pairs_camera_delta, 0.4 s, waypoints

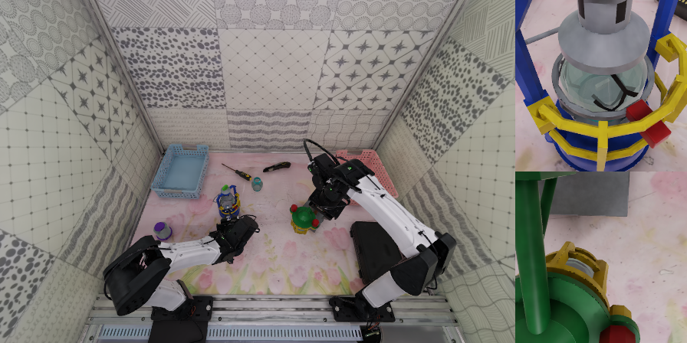R 212 141 751, -5 56 83, 76 56 -33, 34. L -110 183 868, -20 -34 92, 97 -16 15, 22. Camera 886, 1 -63 -77

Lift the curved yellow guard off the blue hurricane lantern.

R: position x=-2 y=+8 z=-8 rotation rx=-2.8 ry=+1.1 rz=+0.2 grip=-1 | L: rotation rx=+0.1 ry=+0.1 rz=+0.0 grip=-1
